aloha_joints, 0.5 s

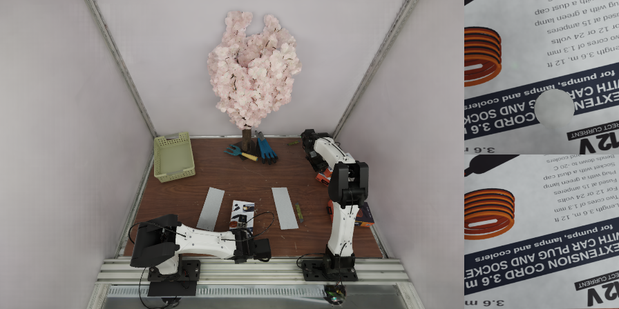R joints 3 125 107 -69 32 81, 438 -375 102, 6 -53 -85, -98 -17 4, 39. L joints -85 92 52 -47 -23 -75, 93 46 49, 39 -1 -92, -14 -99 -5, 39. Camera -120 59 887, 64 2 -77, 0 -100 -2
[-1.479, 1.601, 0.913, -0.823, -0.402, -1.303, 0.42, 0.048, 2.177, 1.860, -1.203, 0.564, 1.414, 0.42]

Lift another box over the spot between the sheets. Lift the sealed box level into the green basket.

[-1.481, 1.574, 0.938, -0.841, -0.407, -1.304, 0.40, 0.057, 2.171, 1.880, -1.211, 0.573, 1.427, 0.39]
